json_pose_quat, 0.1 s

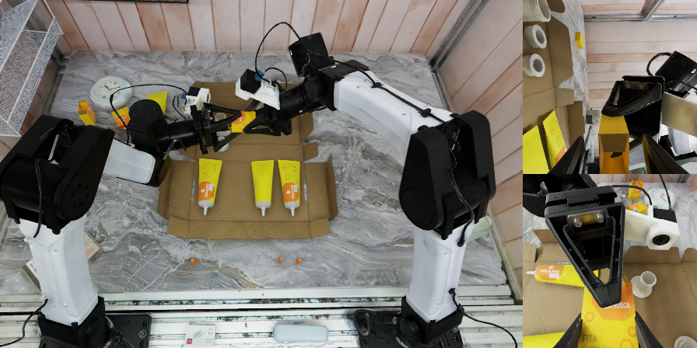R 414 12 136, 1 81 -58, 100 -1 0, 42. L 411 40 134, 26 -97 1, 0 1 100, 54. Camera -5 8 702, 45 -3 -89, -2 -100 3
{"right": {"position": [0.414, 0.012, 0.136], "rotation": [0.323, -0.632, -0.625, -0.325], "gripper": 0.042}, "left": {"position": [0.411, 0.040, 0.134], "rotation": [0.706, 0.697, 0.094, 0.090], "gripper": 0.054}}

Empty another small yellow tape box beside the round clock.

{"right": {"gripper": 0.041}, "left": {"position": [0.411, 0.041, 0.133], "rotation": [0.706, 0.697, 0.093, 0.088]}}
